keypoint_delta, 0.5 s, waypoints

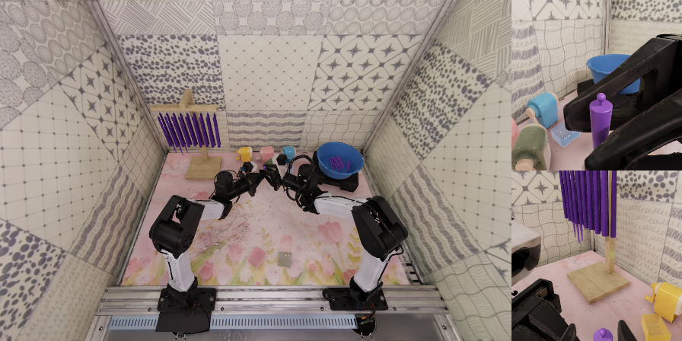R 35 649 538, -85 3 53, 53 1 85, 27. L 32 688 537, 84 2 55, 55 -1 -84, 4. Camera 881, 0 77 63, 100 0 0

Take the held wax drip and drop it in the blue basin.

R497501503498499498504498505 L500500500498500504502500496
